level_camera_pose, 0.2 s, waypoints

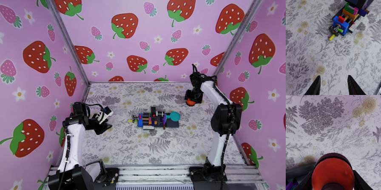R 344 746 562, 6 98 18, 95 0 -33, 62. L -205 700 361, 53 74 42, 62 0 -79, 44. Camera 883, 0 77 64, 100 0 0
R586687390506598518595500467062 L449675340553574542562500421044

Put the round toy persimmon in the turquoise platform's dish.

R577681385505597523594503466021 L449675340553574542562500421045
